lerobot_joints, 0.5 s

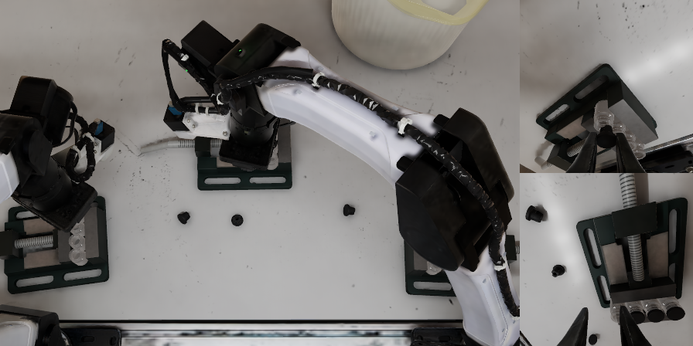R joints 49 125 107 -71 -5 -29, 272 24 86, -5 7 -100, 98 -21 -7, 28. L joints -8 76 47 -63 0 24, 192 276 77, -3 1 -100, -53 -85 0, 17. Camera -34 3 878, 33 1 -94, 0 -100 -1
{"right_j1.pos": 48.6, "right_j2.pos": 125.3, "right_j3.pos": 107.3, "right_j4.pos": -71.5, "right_j5.pos": -4.7, "right_j6.pos": -29.3, "right_grip.pos": 30, "left_j1.pos": -8.3, "left_j2.pos": 76.1, "left_j3.pos": 47.2, "left_j4.pos": -62.6, "left_j5.pos": -0.4, "left_j6.pos": 23.6, "left_grip.pos": 18}

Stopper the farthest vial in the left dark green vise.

{"right_j1.pos": 50.9, "right_j2.pos": 124.8, "right_j3.pos": 108.0, "right_j4.pos": -69.5, "right_j5.pos": -9.5, "right_j6.pos": -54.2, "right_grip.pos": 30, "left_j1.pos": -8.3, "left_j2.pos": 75.2, "left_j3.pos": 47.1, "left_j4.pos": -62.1, "left_j5.pos": -0.6, "left_j6.pos": 24.1, "left_grip.pos": 0}
